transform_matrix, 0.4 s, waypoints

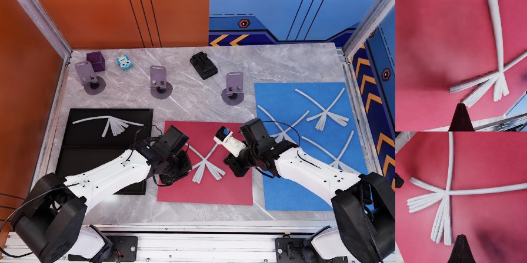R 264 -70 45, 13 52 -84, 77 -59 -25, 0. L 228 66 41, 5 -36 -93, 39 -85 35, 0. Camera 18 4 863, 40 3 -92, 1 -100 -2
right matrix: 0.629 0.766 0.135 0.264 0.610 -0.593 0.525 -0.070 0.482 -0.248 -0.840 0.045; gripper: 0.000
left matrix: 0.919 0.390 0.053 0.228 0.382 -0.853 -0.356 0.066 -0.093 0.348 -0.933 0.041; gripper: 0.000

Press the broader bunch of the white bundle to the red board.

right matrix: 0.629 0.765 0.137 0.265 0.610 -0.595 0.524 -0.070 0.483 -0.246 -0.840 0.045
left matrix: 0.923 0.361 0.135 0.240 0.384 -0.832 -0.400 0.050 -0.032 0.421 -0.906 0.047
